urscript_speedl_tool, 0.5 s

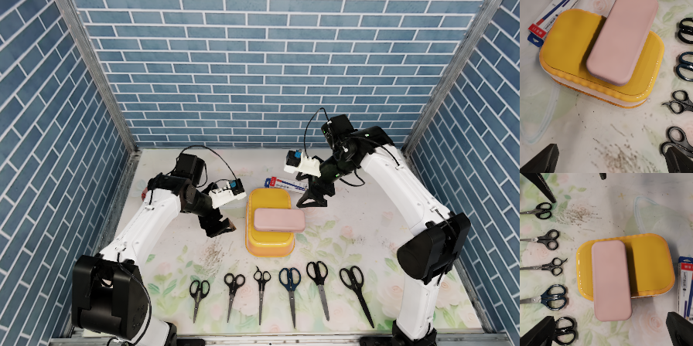R 125 641 473, -60 80 0, 8 5 100, 88. L -82 712 436, 55 81 21, 34 1 -94, 87. Camera 887, 1 77 64, 100 -2 0

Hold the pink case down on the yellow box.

speedl(in_tool([-0.092, 0.005, -0.008, -0.01, 0.39, 0.01]), a=5) # right
rq_move(0) # right
speedl(in_tool([0.078, -0.011, 0.087, -0.27, 0.16, 0.24]), a=5) # left
rq_move(1) # left
